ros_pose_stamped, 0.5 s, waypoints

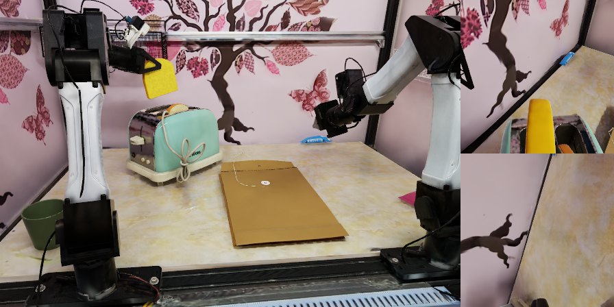R 485 -242 148, 86 19 -46, -41 -27 -87, 0. L 539 249 326, 55 -80 -25, -82 -57 2, 12. Camera -436 137 399, 93 -11 -34, -11 -99 0
right_pose: {position: {x: 0.4854, y: -0.2418, z: 0.1477}, orientation: {x: -0.711, y: 0.477, z: -0.358, w: 0.374}}
right_gripper: {position: 0.0000}
left_pose: {position: {x: 0.5391, y: 0.2489, z: 0.3263}, orientation: {x: 0.703, y: -0.362, z: 0.539, w: 0.292}}
left_gripper: {position: 0.0118}

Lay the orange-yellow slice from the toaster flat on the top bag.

right_pose: {position: {x: 0.4854, y: -0.2418, z: 0.1477}, orientation: {x: -0.710, y: 0.476, z: -0.358, w: 0.375}}
left_pose: {position: {x: 0.4899, y: 0.1760, z: 0.3283}, orientation: {x: 0.582, y: -0.531, z: 0.589, w: 0.182}}
left_gripper: {position: 0.0115}
